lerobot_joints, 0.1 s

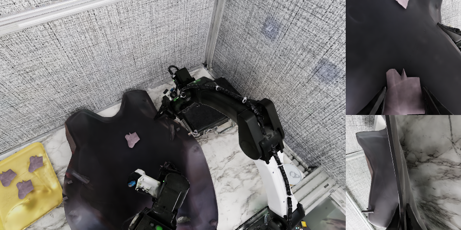R joints 4 136 111 -44 -53 43, 516 -141 110, 18 80 -57, -39 -47 -79, 7. L joints -57 104 65 -3 -21 -92, 309 -70 121, 67 -39 -64, 39 -55 74, 51. Camera 152 -2 752, 46 -27 -85, -51 -86 -1
{"right_j1.pos": 3.6, "right_j2.pos": 135.6, "right_j3.pos": 111.4, "right_j4.pos": -44.1, "right_j5.pos": -53.1, "right_j6.pos": 42.7, "right_grip.pos": 8, "left_j1.pos": -56.8, "left_j2.pos": 104.1, "left_j3.pos": 64.9, "left_j4.pos": -2.6, "left_j5.pos": -21.0, "left_j6.pos": -91.6, "left_grip.pos": 56}

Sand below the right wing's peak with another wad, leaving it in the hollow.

{"right_j1.pos": 3.6, "right_j2.pos": 135.6, "right_j3.pos": 111.4, "right_j4.pos": -44.1, "right_j5.pos": -53.1, "right_j6.pos": 42.7, "right_grip.pos": 1, "left_j1.pos": -55.5, "left_j2.pos": 106.4, "left_j3.pos": 60.1, "left_j4.pos": 2.3, "left_j5.pos": -18.0, "left_j6.pos": -93.0, "left_grip.pos": 12}
